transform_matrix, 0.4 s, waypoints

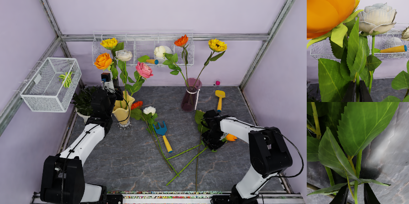R 272 -234 15, -1 0 -100, -86 -52 1, 26. L 455 244 330, 99 -11 3, -11 -99 3, 4. Camera -139 64 889, 64 0 -77, 0 -100 0
right matrix: 0.518 -0.856 -0.010 0.272 -0.856 -0.518 -0.001 -0.234 -0.004 0.009 -1.000 0.015; gripper: 0.026
left matrix: -0.031 -0.114 0.993 0.455 0.030 -0.993 -0.113 0.244 0.999 0.027 0.034 0.330; gripper: 0.004

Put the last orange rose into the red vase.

right matrix: 0.521 -0.854 -0.014 0.272 -0.854 -0.521 0.006 -0.234 -0.012 0.009 -1.000 0.015; gripper: 0.022
left matrix: -0.031 -0.115 0.993 0.455 0.030 -0.993 -0.114 0.244 0.999 0.026 0.034 0.330; gripper: 0.000
